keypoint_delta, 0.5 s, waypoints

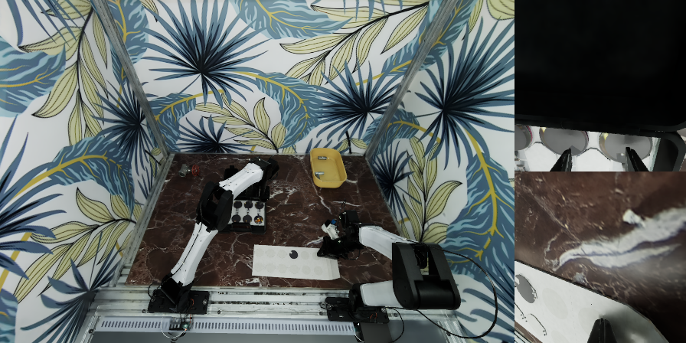R 256 856 320, -51 86 4, 86 51 -5, 0. L -3 832 551, -11 99 4, 99 11 -4, 39. Camera 870, 0 75 66, 100 -1 0

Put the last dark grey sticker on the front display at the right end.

R500506495510506495511505494 L502464487523498495505502520
